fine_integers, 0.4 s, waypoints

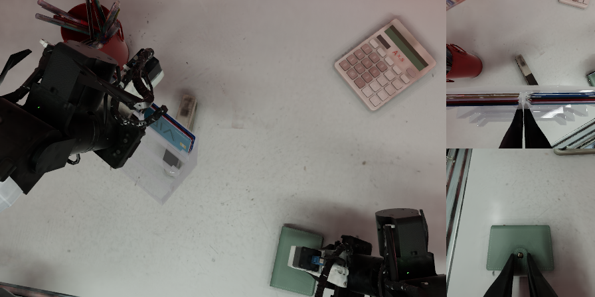R 175 -142 31, 3 64 -77, 100 -6 -2, 21. L 323 169 177, 36 -22 -90, -49 -87 2, 2. Camera 158 -5 817, 23 6 -97, 18 -98 -1
17476,-14178,3111,-18834,-17618,-6601,2050,32333,16913,17657,28556,-7399,6326,166

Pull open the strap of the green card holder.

17475,-14178,3111,-18833,-17618,-6601,0,32099,23701,15592,30537,-2337,6413,0
